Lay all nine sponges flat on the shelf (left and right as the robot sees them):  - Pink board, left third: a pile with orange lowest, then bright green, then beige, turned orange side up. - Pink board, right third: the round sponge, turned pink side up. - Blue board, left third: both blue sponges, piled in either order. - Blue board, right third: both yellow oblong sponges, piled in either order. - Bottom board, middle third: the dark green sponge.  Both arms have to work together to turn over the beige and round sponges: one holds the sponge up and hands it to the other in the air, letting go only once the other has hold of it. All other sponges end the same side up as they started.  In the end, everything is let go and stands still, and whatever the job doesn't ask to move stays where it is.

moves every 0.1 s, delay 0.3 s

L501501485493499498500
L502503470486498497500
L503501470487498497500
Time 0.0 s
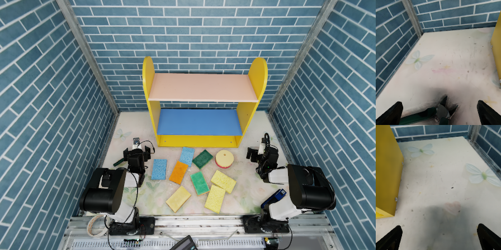C550 R604709377512549586599500486094 L428700374467536587594520527094

L512505467489499494500
L520514464488499492500
L523513462490499491500
L524510462492500492500
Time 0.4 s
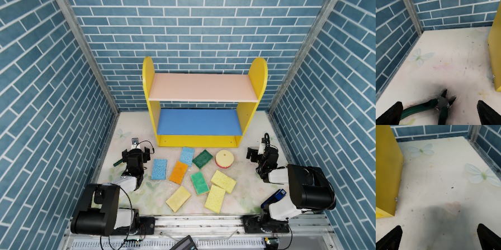C550 R604709377512549586599500486094 L430696369469540586595518526094

L523513462491500493500
L522517463490500494500
L522517464490501495500
L521516464490502495500
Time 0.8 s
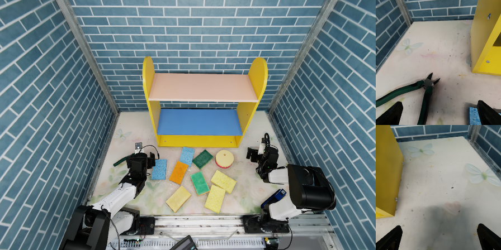C550 R604709377512549586599500486094 L440697360478548585598510519094

L520515466491503496500
L517515469491503498500
L514515472492502499500
L510515476492502501500
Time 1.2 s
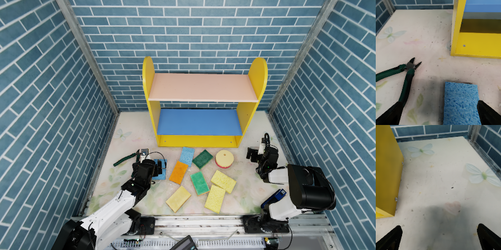C550 R604709377512549586599500486094 L452698351490554583599503510094

L507511481494501501500
L503508486496500501500
L500508491497498501500
L497508495499497502500
